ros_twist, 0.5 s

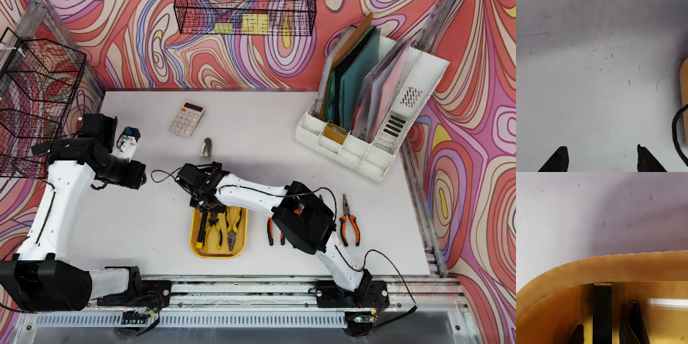R 261 119 27, 23 23 -95, -13 -96 -26, 26. L 271 293 188, 27 -7 -96, -22 -97 1, 50. Camera -110 -45 933, 47 0 -88, 0 -100 0

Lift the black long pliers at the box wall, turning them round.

right_twist: {linear: {x: 0.001, y: 0.002, z: 0.001}, angular: {x: 0.00, y: 0.00, z: 0.00}}
right_gripper: {position: 0.000}
left_twist: {linear: {x: 0.000, y: 0.000, z: 0.000}, angular: {x: 0.00, y: 0.00, z: 0.00}}
left_gripper: {position: 0.050}
